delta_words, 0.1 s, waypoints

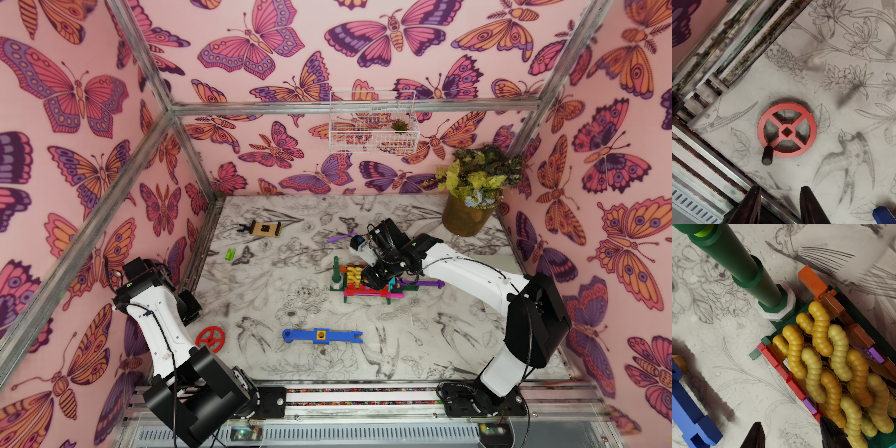R 80 753 410, -41 89 19, 65 14 75, 32. L -395 734 277, -12 99 11, 70 1 71, 28. Camera 885, -1 78 63, 100 2 0

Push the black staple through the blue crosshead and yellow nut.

R right 30 up 10 away 20 tipnear 4 cw 9 tipright 3 open 1 L right 0 tipaway 0 close 1
